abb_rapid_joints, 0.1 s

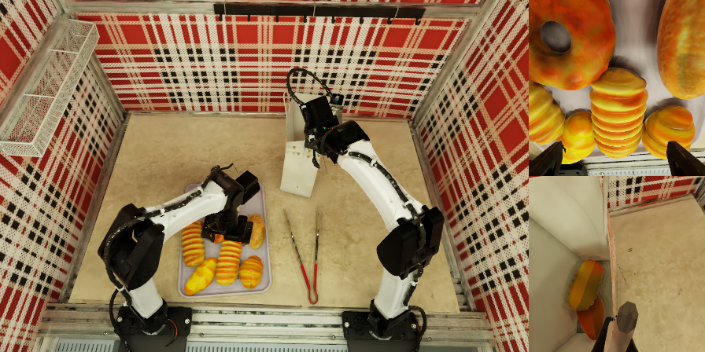R joints 28 107 108 -56 29 35, 451 -156 261, 67 -19 -72, -28 -96 0, 2. L joints -40 100 73 -70 5 -33, 208 115 85, -16 2 -99, -12 -99 0, 86. Camera -125 15 970, 53 0 -85, 2 -100 1
T_ROB_R: MoveAbsJ [27.9,106.8,108.0,-56.5,29.0,34.6], vmax, fine, tool0;
T_ROB_R: g_MoveTo 2.1;
T_ROB_L: MoveAbsJ [-39.7,99.9,72.7,-70.0,4.6,-32.8], vmax, fine, tool0;
T_ROB_L: g_MoveTo 86.2;

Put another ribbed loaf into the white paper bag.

T_ROB_R: g_MoveTo 0.0;
T_ROB_L: MoveAbsJ [-39.8,100.2,72.8,-71.1,4.6,-32.9], vmax, fine, tool0;
T_ROB_L: g_MoveTo 87.1;
